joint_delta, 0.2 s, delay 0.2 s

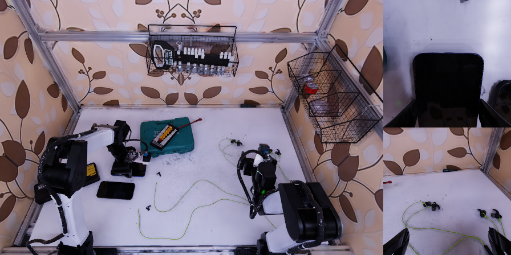R joints 2 87 12 60 9 4, 358 -315 112, 96 -11 -26, -12 -99 -3, 93. L joints -10 115 76 -51 10 81, 351 213 23, -3 -16 -99, -100 2 3, 71. Camera -145 -45 895, 64 -1 -77, -1 -100 1

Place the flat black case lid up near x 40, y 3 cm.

L526533549443513750484
